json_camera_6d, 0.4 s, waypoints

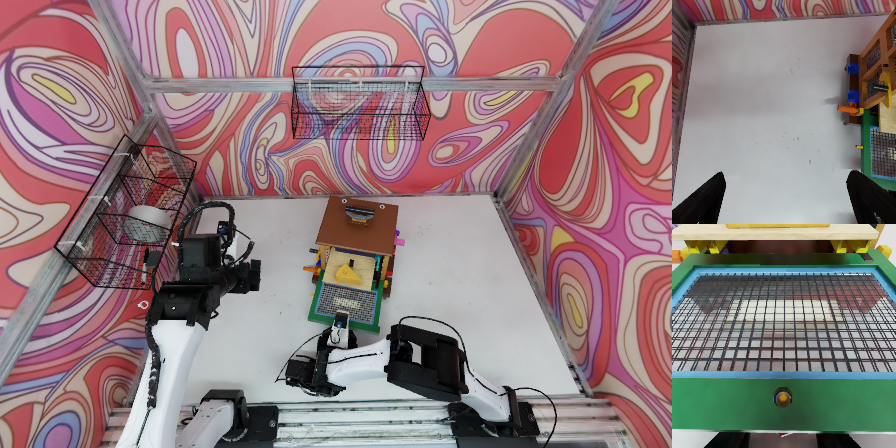R 17 293 901, 18 -41 90, 98 17 -13, 43. L -228 104 753, 3 -8 100, 100 3 -3, 86. Camera 905, -1 -63 -77
{"right": {"position": [0.017, 0.293, 0.901], "rotation": [0.097, -0.899, -0.427, 0.978, 0.165, -0.127], "gripper": 0.043}, "left": {"position": [-0.228, 0.104, 0.753], "rotation": [0.027, -0.996, -0.083, 0.999, 0.029, -0.029], "gripper": 0.086}}

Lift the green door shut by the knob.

{"right": {"position": [0.018, 0.294, 0.901], "rotation": [0.095, -0.902, -0.420, 0.978, 0.164, -0.131], "gripper": 0.035}, "left": {"position": [-0.228, 0.105, 0.753], "rotation": [0.027, -0.997, -0.077, 0.999, 0.029, -0.029], "gripper": 0.087}}
